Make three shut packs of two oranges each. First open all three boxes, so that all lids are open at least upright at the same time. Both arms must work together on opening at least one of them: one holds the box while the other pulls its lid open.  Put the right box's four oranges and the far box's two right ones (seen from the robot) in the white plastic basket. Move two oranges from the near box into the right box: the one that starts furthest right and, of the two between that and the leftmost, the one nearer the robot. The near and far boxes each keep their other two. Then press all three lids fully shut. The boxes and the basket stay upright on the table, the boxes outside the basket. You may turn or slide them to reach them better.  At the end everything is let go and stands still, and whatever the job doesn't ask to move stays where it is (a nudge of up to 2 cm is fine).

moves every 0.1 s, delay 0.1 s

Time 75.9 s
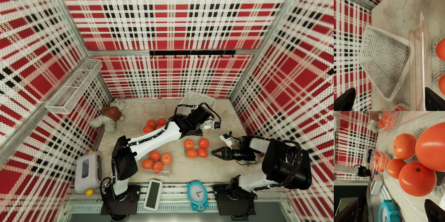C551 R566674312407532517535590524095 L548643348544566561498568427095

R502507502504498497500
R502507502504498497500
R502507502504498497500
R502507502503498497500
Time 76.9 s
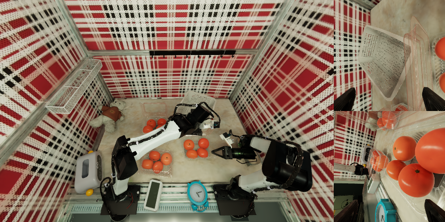C551 R567672313408536516539587530095 L548643348544567560497568427095

R496480498495501503500
R495489495493501505500
R496491497494501505500
R497492498495502505500
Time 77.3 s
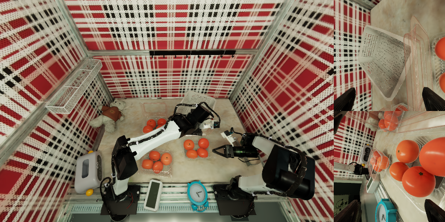C551 R567669313409537517541585532095 L548643348544567560497568427095

R497492498495502505500
R497493499496502504500
R498494501498502503500
R499495502499502503500
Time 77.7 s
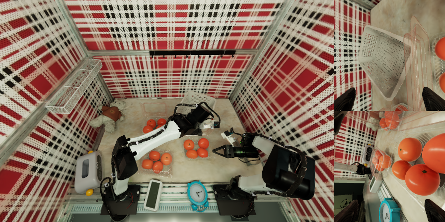C551 R567667312408536515539588528095 L548643348544567560497568427095

R499496502
R499498502
hold
hold
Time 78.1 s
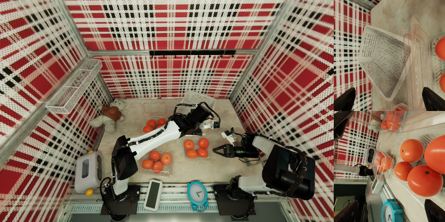C551 R567666313408534516538589527095 L548643348544567560497568427095

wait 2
L500502504
L500504507
L500504507
L500504510
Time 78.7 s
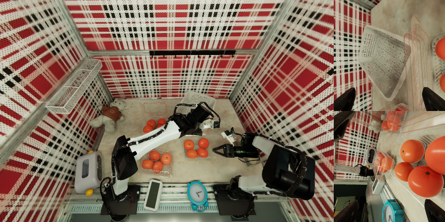C551 R567666313407534517537589527095 L548643348544567560498568427095

L501504511
L502504512
L503503510
L503501510
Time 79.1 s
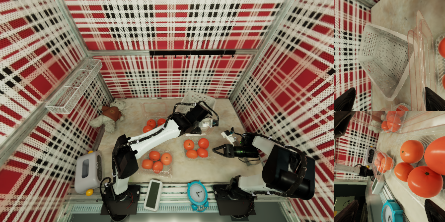C551 R567666313407534517538588528095 L547644351543567560498568426095

L503499510
L503498508
L502499507
L502501504
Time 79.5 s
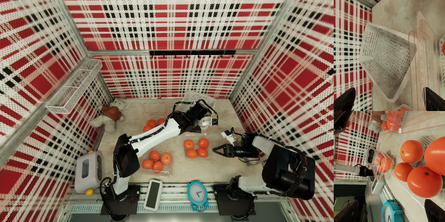C551 R567666313408534517538588528095 L547643352544567560499568426095

L503501503
L502501504
L502501504
L502501503
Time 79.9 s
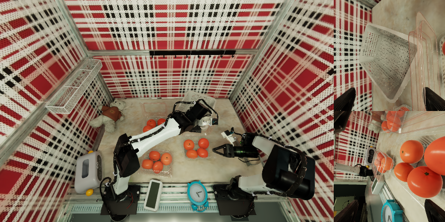C551 R567666313408534517538588528095 L548643353544567560498568427095

L501501502
hold
hold
hold
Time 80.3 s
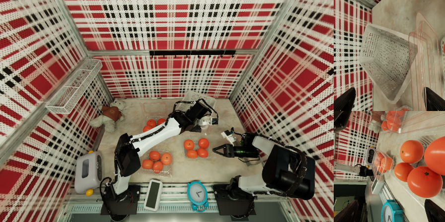C551 R567666313408534517538588528095 L548644353544567560498568427095

R490496495 L500498492
R481491490498501500500 L500496485
R473487487497502500500 L500485480
R472483489497504501500 L499474478
R472484493495506502500 L490468475499500500500
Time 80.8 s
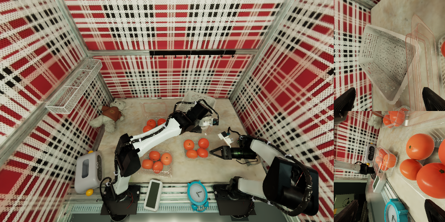C551 R560664309408536514539588528095 L549644351544567559496567426095

R472486495493507503500 L480466477499500499500
R475488499492507503500 L465483476497500501500
R479490504492508503500 L457495475496502501500
R481491507491508503500 L453507474494503502500
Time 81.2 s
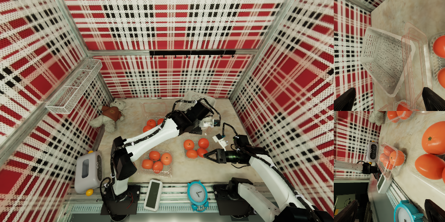C551 R550661303408537513539589524095 L545637345545568558495566425095

R487494509494507502500 L464506481496502501500
R487496510496507500500 L467506484496503500500
R486497510497507498500 L468507481496505500500
R483498508498506497500 L462510479495506500500
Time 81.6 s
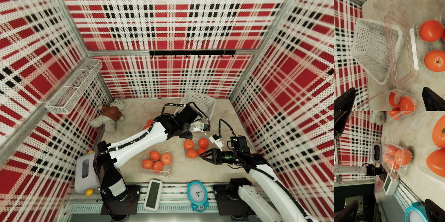C551 R545659301408537511538591515095 L533642340543573552491561422095

R487497511500507498500 L469504482497505499500
R488497512501508498500 L470503482497505499500
R486498511501507498500 L469506480496506499500
R482497509501506498500 L463513478494507501500
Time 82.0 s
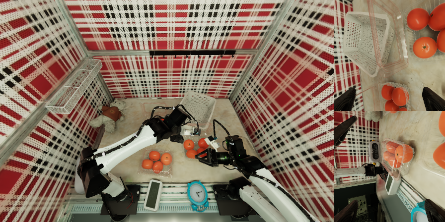C551 R539660299409540509541591508095 L522645335544577547487557419095

R486496511503506499500 L470510481495506501500
R486496512503507499500 L470510480494507501500
R485496512504507500500 L468514477493508502500
R481497509503506500500 L460520474491508503500
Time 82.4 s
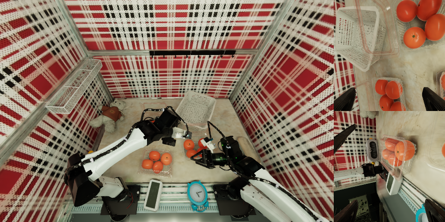C551 R534661297410543507544590504095 L512648332545579541484553417095

R485495511504507500500 L467515476493507503500
R484493512505507501500 L468515474493508503500
R483492512505507501500 L467517473492510503500
R479492510505506502500 L460522471490510505500
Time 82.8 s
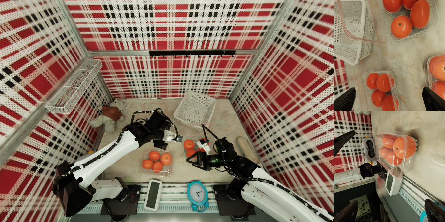C551 R529663295412547505547588500095 L502653328545582534478547415095

R483491512505507502500 L467518474491509504500
R482488512506507503500 L469518471491510504500
R480487512506507504500 L467520469490510504500
R476485510506506504500 L461523466489511504500
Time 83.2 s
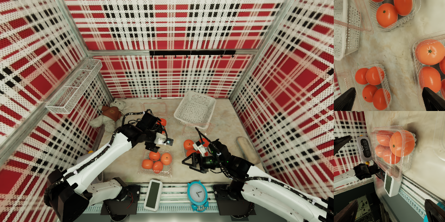C551 R525666293414552503552586495095 L491657324543586526472541413095

R480483512507506505500 L468519469490510504500
R479481513507506506500 L469518467490511503500
R476477513508506507500 L468519466489511503500
R473476511507505507500 L463522464488510504500
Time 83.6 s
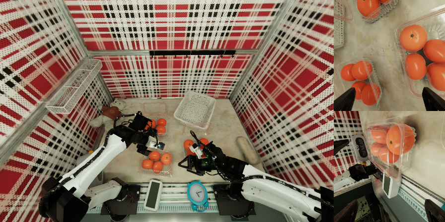C551 R521669291417555502555583493095 L480662320541589518466533412095

R475475512507505508500 L471518466490510503500
R477474513507506509500 L476516466490510502500
R479475513507506509500 L480513468491510502500
R479475512507505509500 L480513469491508501500
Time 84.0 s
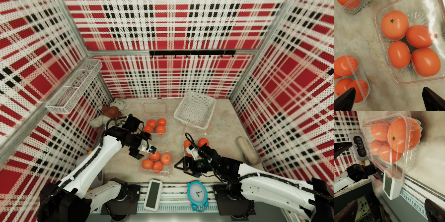C551 R516670289418557501556582492095 L471667315538592510460526412095

R480475513508505509500 L484511470492507501500
R481474513508505509500 L487510471492506500500
R483474513507505509500 L490508473492506500500
R484474514507504509500 L491508475492505500500
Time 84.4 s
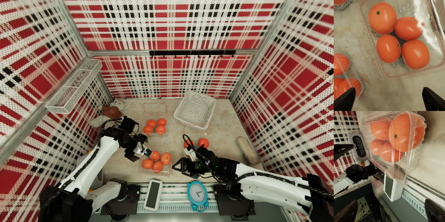C551 R513670288418557501557582491095 L465669313537593506455523414095

R485474513507504509500 L492508476492504500500
R484475512507504509500 L493508475492504500500
R484475511507504509500 L493508475492503500500
R485475512507504509500 L495507476492503499500
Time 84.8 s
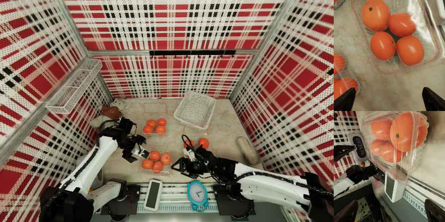C551 R512670288418558501557582491095 L462670311536593504453522414095

R487475513507504509500 L497506478493502499500
R488474514507503509500 L499505479493502499500
R488475513507503509500 L501504479493502499500
R488475513507503509500 L501504480493501499500
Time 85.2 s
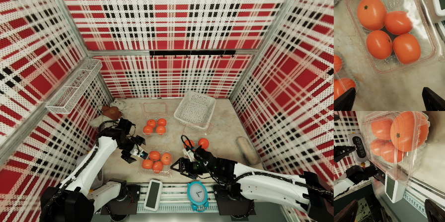C551 R511669288418557502557582491095 L461670310535593503452521415095

R490479512507503508500 L501504480493501499500
R493484509505502506500 L501503483494501499500
R496490505503501504500 L501501488496501499500
R498494503502501502500 L501500494
